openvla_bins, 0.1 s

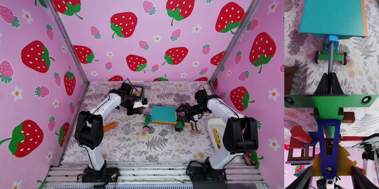R 230 137 844, -76 38 52, -7 76 -65, 67. L -11 119 863, 64 51 58, -3 77 -64, 7. Camera 885, -1 -64 -77

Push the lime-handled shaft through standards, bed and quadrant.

129 128 128 129 128 128 73 127 128 128 128 128 128 10
